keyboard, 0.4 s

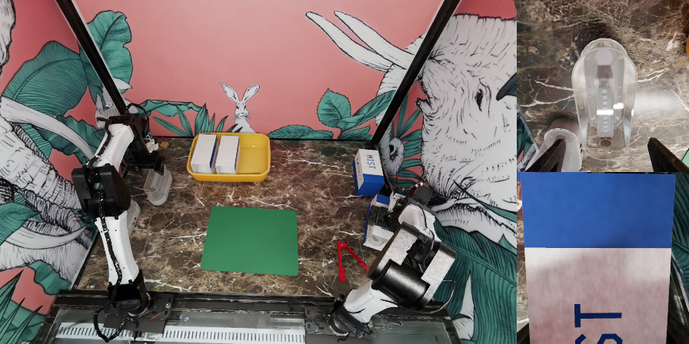R 445 802 381, 14 93 34, 93 1 -38, 94. L -413 753 570, 0 100 -1, 100 0 -3, 79. Camera 878, 0 80 60, 100 0 0

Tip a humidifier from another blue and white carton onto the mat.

R> s1 L> r1 s1
